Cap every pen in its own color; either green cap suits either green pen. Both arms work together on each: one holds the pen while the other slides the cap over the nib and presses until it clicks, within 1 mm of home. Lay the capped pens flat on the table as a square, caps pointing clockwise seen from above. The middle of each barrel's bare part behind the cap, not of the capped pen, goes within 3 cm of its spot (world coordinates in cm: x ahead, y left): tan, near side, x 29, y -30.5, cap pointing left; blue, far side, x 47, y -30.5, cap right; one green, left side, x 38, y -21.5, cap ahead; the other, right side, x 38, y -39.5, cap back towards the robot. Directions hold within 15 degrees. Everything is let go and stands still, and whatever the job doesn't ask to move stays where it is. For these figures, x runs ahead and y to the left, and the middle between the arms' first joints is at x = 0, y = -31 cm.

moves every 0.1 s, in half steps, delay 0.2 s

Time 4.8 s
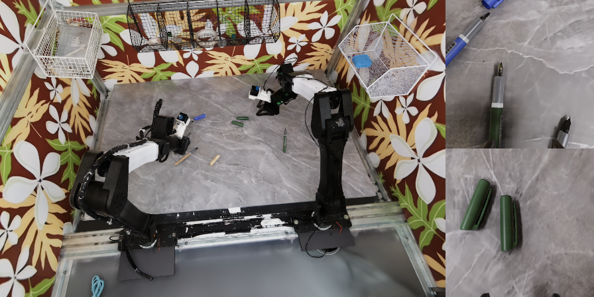C559 R532702418440579511513495599041 L455702381526578556590501457036

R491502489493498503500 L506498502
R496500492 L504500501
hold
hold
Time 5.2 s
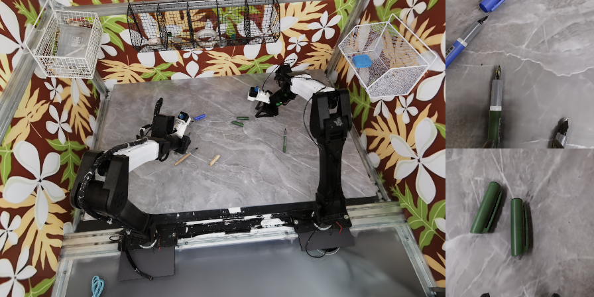C559 R530702416439579507511499599041 L455702382527578556590501456036

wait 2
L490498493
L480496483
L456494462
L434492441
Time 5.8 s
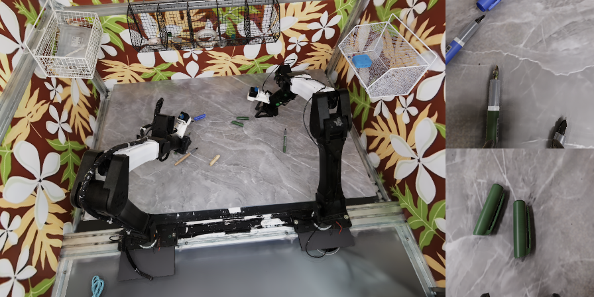C559 R530702416438578507511500599041 L456702382528579555589500455036

L428494432500500500500
L437498437
L461504451497506500500
L475508458497506500500
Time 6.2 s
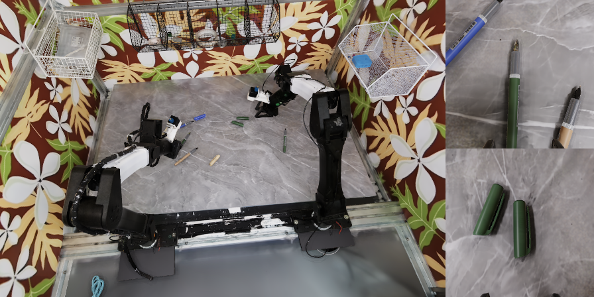C559 R530702416438578507511500599041 L444699374527578557590501457036

L489510470497506500500
L494510477
L495508482
L496506485
